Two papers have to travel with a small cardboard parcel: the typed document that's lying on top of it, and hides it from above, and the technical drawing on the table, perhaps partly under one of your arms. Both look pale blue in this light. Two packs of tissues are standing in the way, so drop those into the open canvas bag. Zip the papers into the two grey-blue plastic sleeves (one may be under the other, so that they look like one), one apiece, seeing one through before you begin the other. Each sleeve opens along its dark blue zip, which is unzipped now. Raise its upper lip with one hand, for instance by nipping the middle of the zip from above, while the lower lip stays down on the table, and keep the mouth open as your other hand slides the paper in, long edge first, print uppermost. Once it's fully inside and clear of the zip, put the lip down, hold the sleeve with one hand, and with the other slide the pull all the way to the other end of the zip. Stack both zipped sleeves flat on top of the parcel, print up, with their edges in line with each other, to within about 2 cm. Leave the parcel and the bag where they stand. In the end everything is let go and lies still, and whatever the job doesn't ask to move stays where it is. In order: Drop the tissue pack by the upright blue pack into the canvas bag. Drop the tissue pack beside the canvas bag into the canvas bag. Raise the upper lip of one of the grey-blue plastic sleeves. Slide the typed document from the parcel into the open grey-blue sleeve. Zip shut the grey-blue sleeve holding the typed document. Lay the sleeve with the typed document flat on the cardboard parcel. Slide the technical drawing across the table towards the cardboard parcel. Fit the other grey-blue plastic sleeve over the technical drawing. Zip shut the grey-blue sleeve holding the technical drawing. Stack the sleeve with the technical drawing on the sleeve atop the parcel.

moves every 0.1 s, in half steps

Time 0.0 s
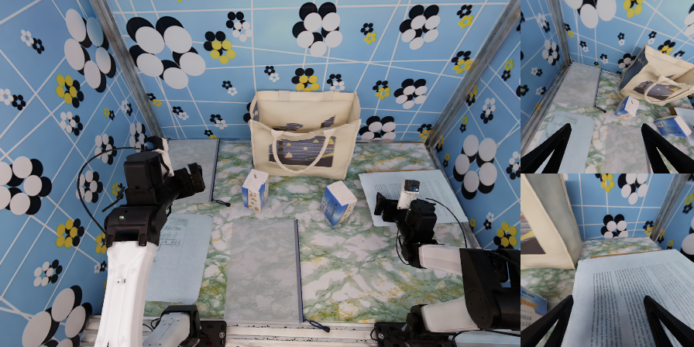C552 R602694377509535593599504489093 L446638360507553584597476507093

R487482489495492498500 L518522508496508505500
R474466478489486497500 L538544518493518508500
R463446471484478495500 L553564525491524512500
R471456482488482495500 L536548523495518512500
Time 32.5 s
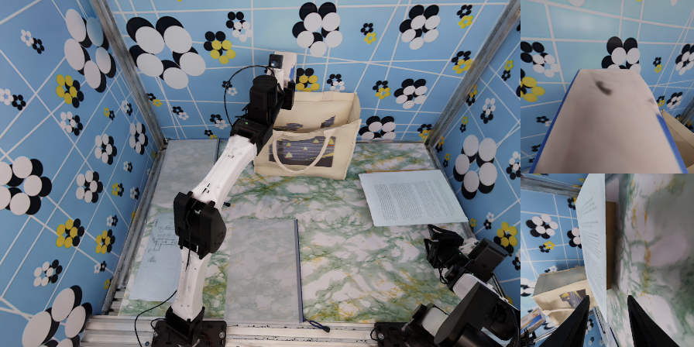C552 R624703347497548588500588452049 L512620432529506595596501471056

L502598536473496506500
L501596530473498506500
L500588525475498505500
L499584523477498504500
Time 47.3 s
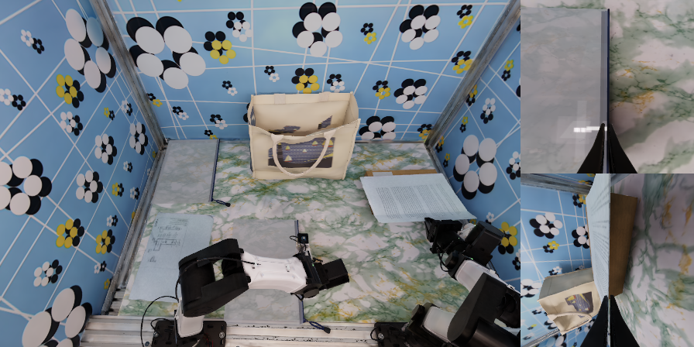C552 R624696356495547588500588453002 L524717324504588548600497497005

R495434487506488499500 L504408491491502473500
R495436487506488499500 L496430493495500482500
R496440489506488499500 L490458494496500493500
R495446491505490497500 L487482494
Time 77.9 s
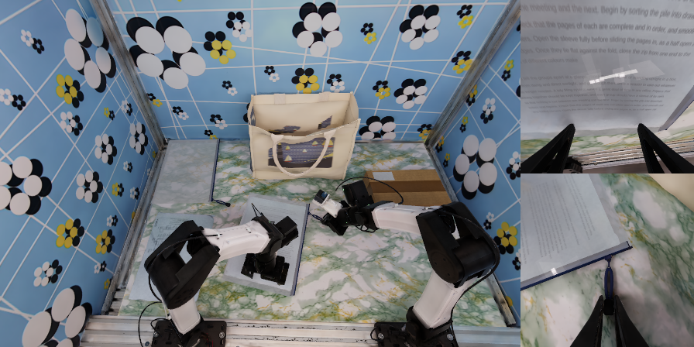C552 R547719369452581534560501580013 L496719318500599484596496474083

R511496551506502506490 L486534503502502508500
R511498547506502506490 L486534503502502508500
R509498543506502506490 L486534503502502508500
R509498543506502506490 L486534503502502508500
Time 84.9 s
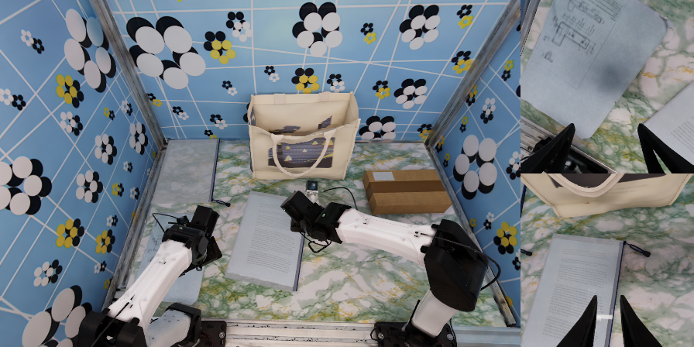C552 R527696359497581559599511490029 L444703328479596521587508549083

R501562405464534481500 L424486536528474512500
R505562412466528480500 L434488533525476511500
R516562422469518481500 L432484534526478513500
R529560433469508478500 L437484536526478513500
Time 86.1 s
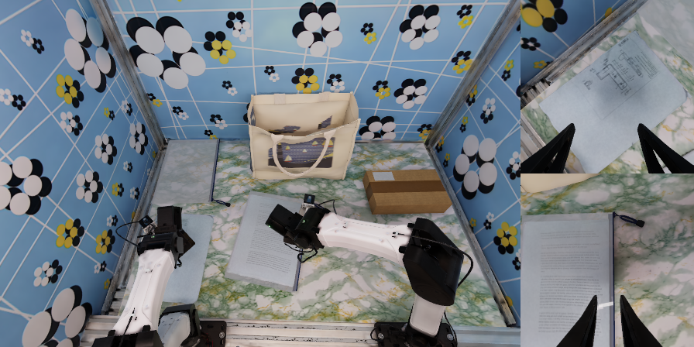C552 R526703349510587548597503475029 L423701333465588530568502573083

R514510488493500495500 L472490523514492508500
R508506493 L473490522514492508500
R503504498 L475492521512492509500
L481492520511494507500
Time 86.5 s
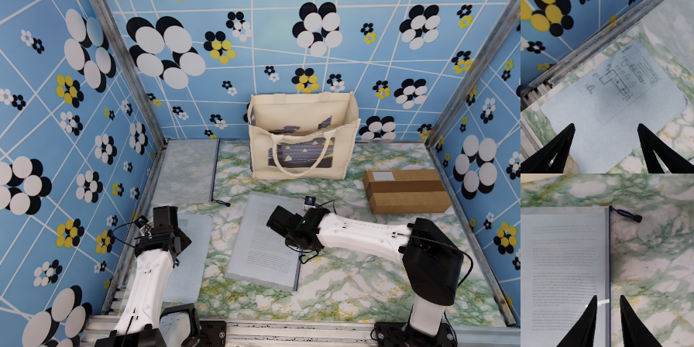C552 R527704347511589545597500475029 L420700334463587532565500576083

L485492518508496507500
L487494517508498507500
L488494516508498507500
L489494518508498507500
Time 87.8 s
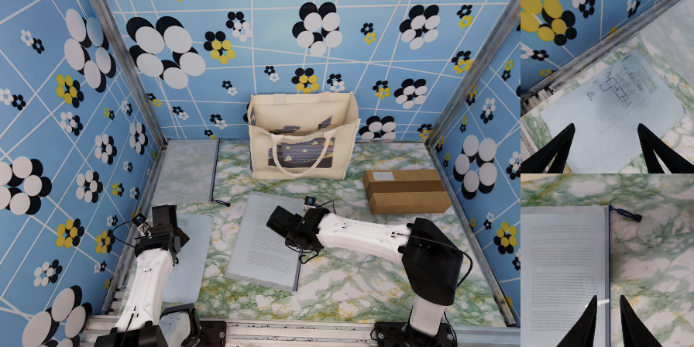C552 R527704347512589544597500475029 L418699336459584534564500577083

R506556510472498507500 L501514502
R506578510462496510500 L502520503
R506584510456496511500 L502526503
R496564500467492512500 L501526506
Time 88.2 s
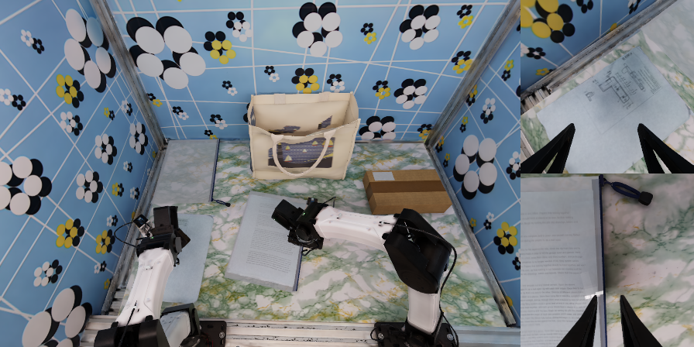C552 R530716350511595528596497472029 L418702337459585533564501577083

R485542495481492511500 L501524506
R479524496493492511500 L502522508
R483524498496494509500 L502522508
R485522497496494509500 L502524508
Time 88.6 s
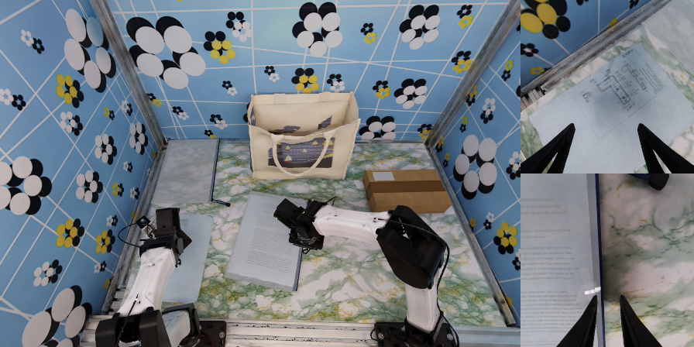C552 R531719350510596525596497473029 L418706337459585533564501577083

R484520495496494509500 L501524506
R484520495495494507494 L499524507
R484520495495494507494 L500522509
R485512495495494507489 L500524509
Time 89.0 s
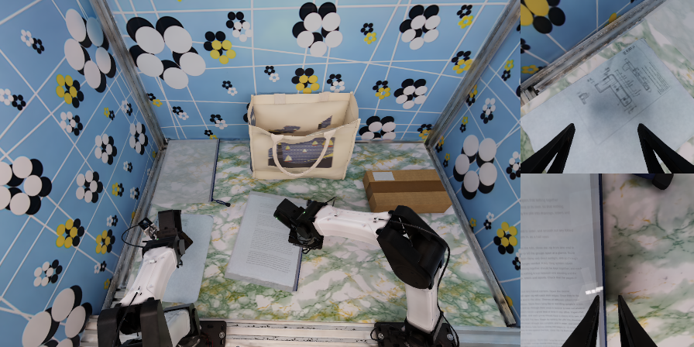C552 R530719350508596525596499473021 L418710338459585533564501577083

R487504494496494505489 L502524508
R492492493495494503490 L502524508
R498480492494496501493 L502522508
R501464493496496500494 L501520506
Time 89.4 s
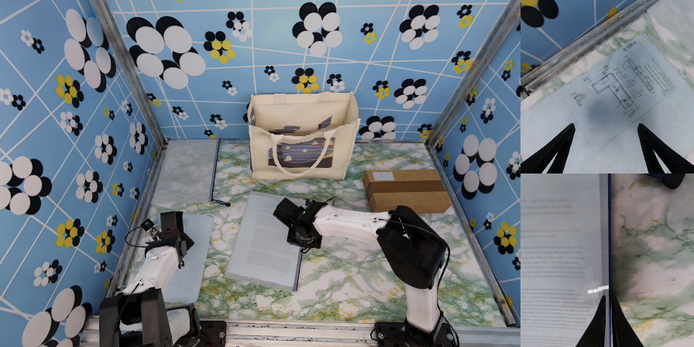C552 R528719350506597525597501475006 L418713339459585533564501577083

R502452492495496498495 L501520506
R501444493 L501516506
R500448496 L502512503
R498446497 L502508503
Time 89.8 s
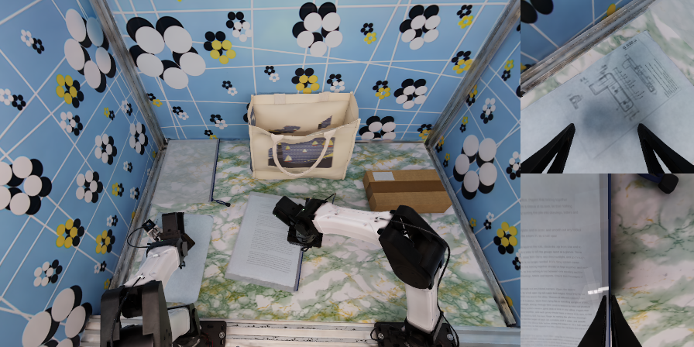C552 R529717349507597523597499475005 L418715340459585534564501577083

R497444499502498503504 L503510501
R497442499 L502512499
R496438500 L502512499
R495436503503498505500 L502512499
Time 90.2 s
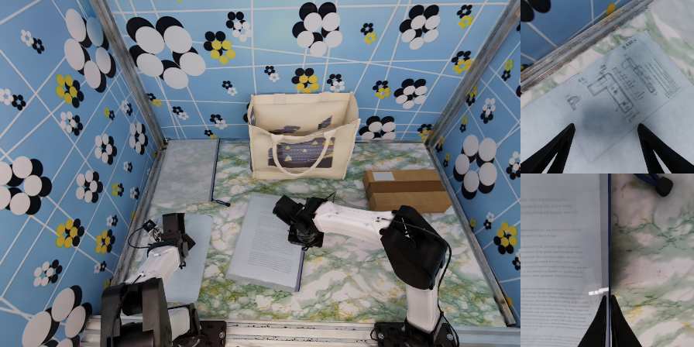C552 R530715349509597521597496475005 L418716340459584534564500577083

R491434505504498507500 L502512499
R491436508505498509500 L503510498
R490442506505498509500 L502508496
R491446508508498509500 L502506496
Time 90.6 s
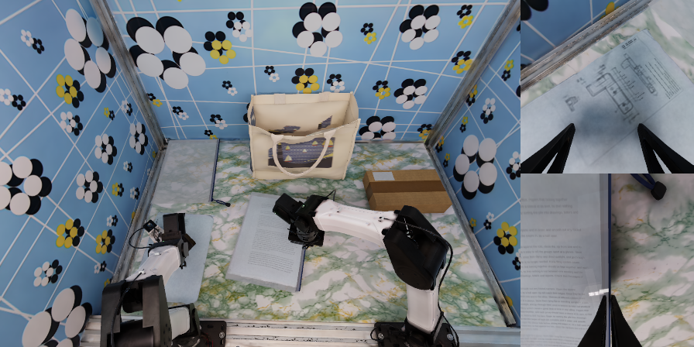C552 R530713348510597520597496475005 L418717341459584534564500577083

R489448509508498509500 L502506496
R489450509508498509500 L502506496
R489452509508498509500 L502504496
R489452509508498509500
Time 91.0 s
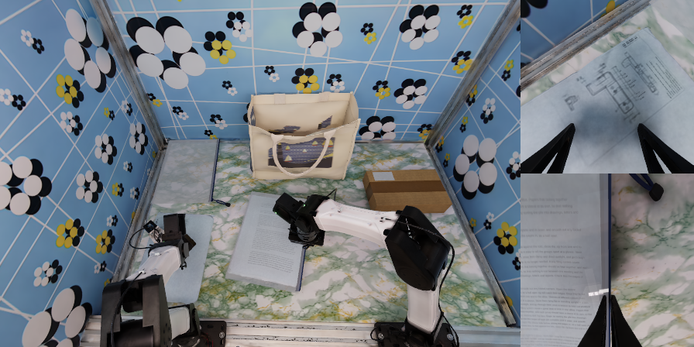C552 R530712348509597521597497476005 L418718340459585534564500577083

R489456509507500508500
R491470508504500507500
R497490502
R502506496
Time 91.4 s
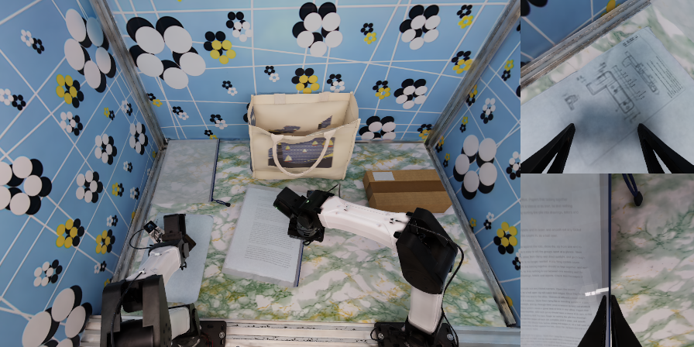C552 R528706350505597524597501476005 L418718340459585534564500577083

R502508496
R501506497
R502506499
R502506499
R502506499
R502506499
R502506499
R502506499
R502506499
R509490474
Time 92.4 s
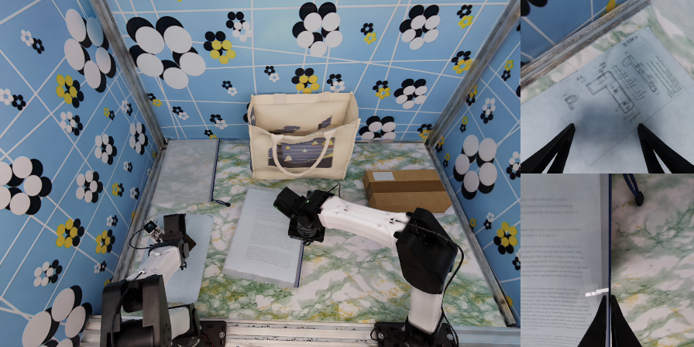C552 R528706349505597523597501476005 L418718340459585534564500577083

R516474452
R537462440499506498500 L500506500
R550446437503514501500 L500510500
R548450454504518502500 L500512500
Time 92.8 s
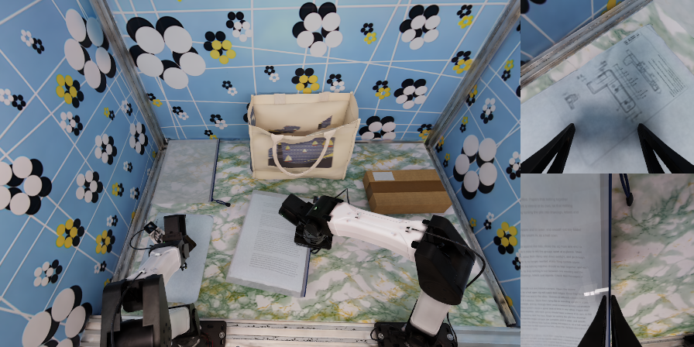C552 R533702341506597522597500475005 L418719340459585534564500577083

R562462463503524501500 L499512503
R573474466502528499500 L498510505
R587476467501534497500 L498510508
R566478479502526496500 L499508507
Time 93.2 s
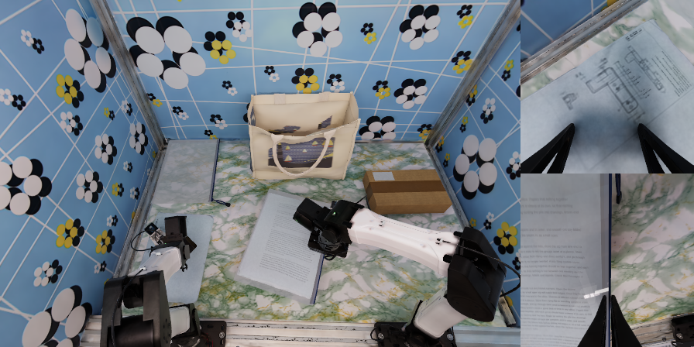C552 R543698335507598520593500465005 L418720340459585534564500577083

R570476486503530498500 L498510505
R578480483503532498500 L499514503
R595480481502536496500 L500518500
R573480486502528496500 L503518498
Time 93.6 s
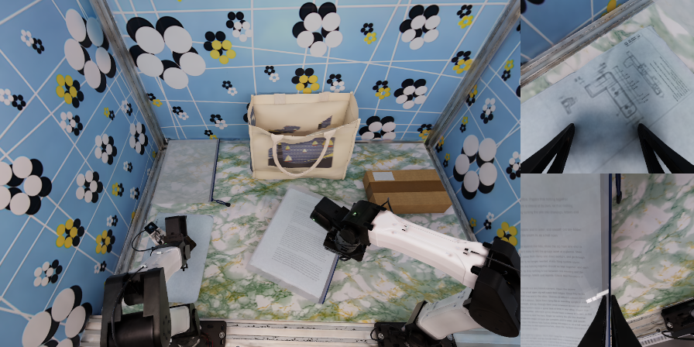C552 R553695332509598519588501452005 L417720341457583535563500577083

R572482493504528495500 L516518496
R580488496502532495500 L529518495496502493500
R593490498502536495500 L535518494496502493500
R599488504503540494500 L561518493495498491500
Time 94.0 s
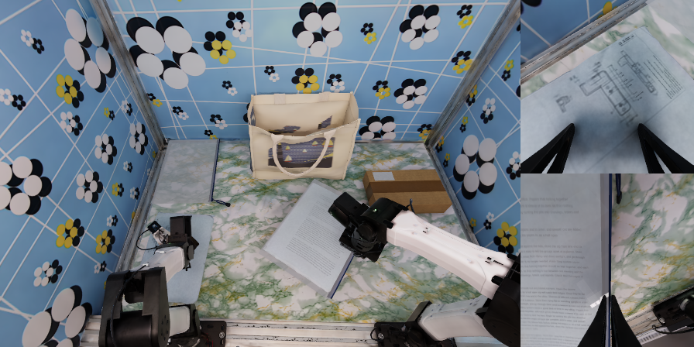C552 R564693332512598517579501439005 L420720342456582537564500577083

R597490509504540495500 L578518492494492490500
R585494512502534495500 L576518489492488491500
R583496517502534495500 L578516488493486488500
R585498523502534495500 L580518482491484489500
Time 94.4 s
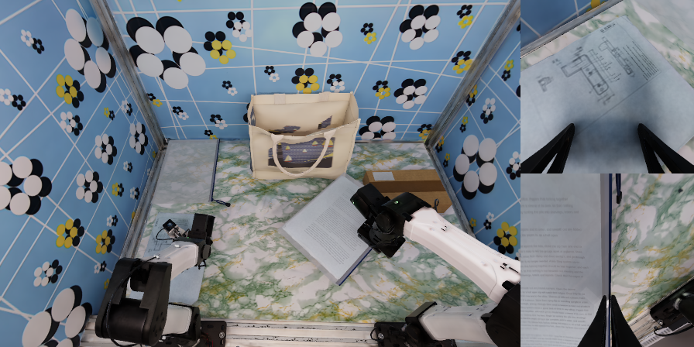C552 R577692334516598515565501424005 L432720344454581537563500577083

R580500524502530495500 L580518482493486488500
R581500525502530495500 L581518481493488488500
R581500530502530495500 L581516477491488489500
R577502530502528495500 L580516480490490487500
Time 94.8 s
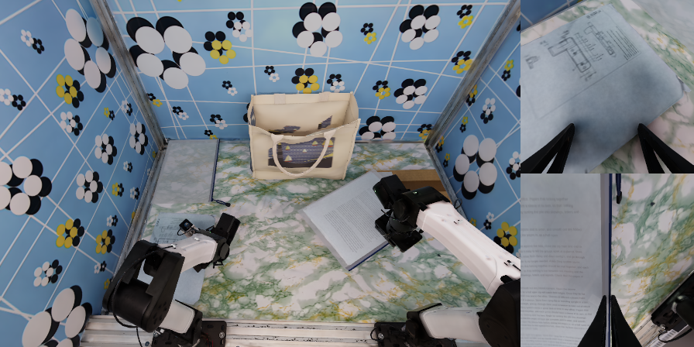C552 R591693337519598510548500413005 L444720344453580538563500578083

R578500536502530495500 L583518480490492487500
R577496542504530495500 L583516480492490486500
R574492545505528497500 L581516481492492486500
R577492546505530497500 L585516484491490484500
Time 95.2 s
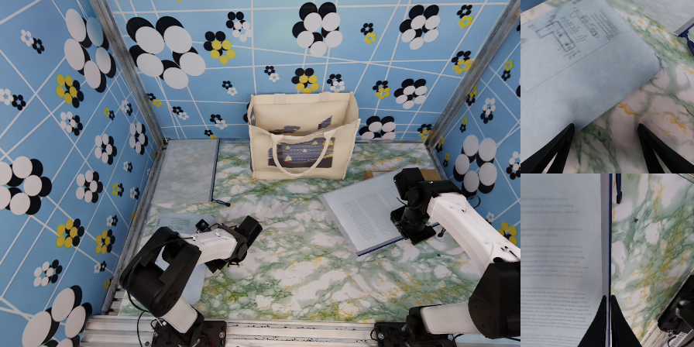C552 R603694342521598505532498405005 L456720343454580538564500577083

R579492545504530495500 L588516485491490484500
R572492542504528495500 L581514484491492489500
R575494543504530495500 L580514482491492492500
R579494545504532495500 L580516482489492493500
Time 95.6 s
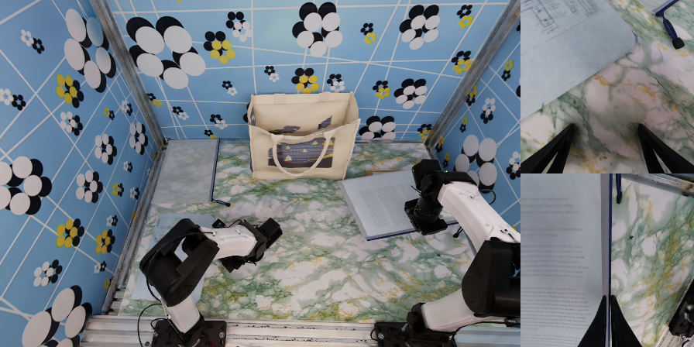C552 R614694347522598502516498401005 L469720343457582538565498576083

R575496543504532495500 L573516484490492494500
R556502553504526495500 L575514487492496493500
R537506564504522495500 L578516488490500494500
R525508564504518495500 L570516490490502494500
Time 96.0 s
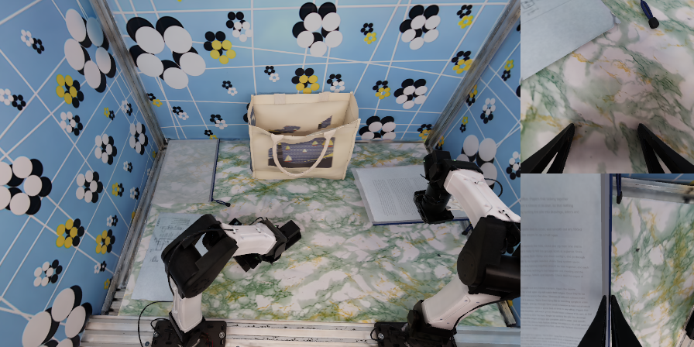C552 R622696356522598500504499400005 L482720344459582540567498574083

R518512556502514496500 L575516494491508496500
R513514548502512496500 L579516497489510497500
R512512541502508496500 L571516496489512497500
R509516541504506495500 L578516499489514497500
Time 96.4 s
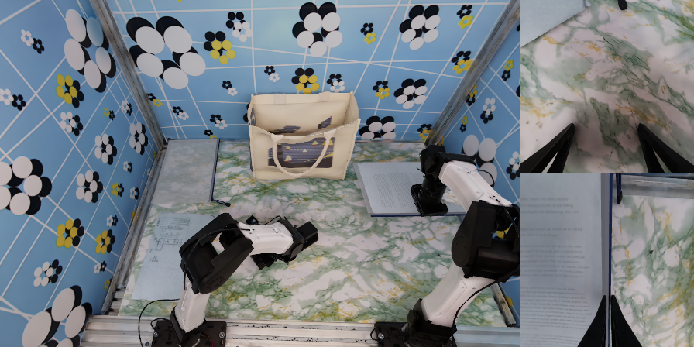C552 R623699362521598499501498400005 L494720345463582543572496570083

R508518539504506495500 L577516498488514500500
R507514537504506495500 L572516501489514501500
R509516532504504495500 L561518498489510501500
R507518524504504495500 L547518494488504502500
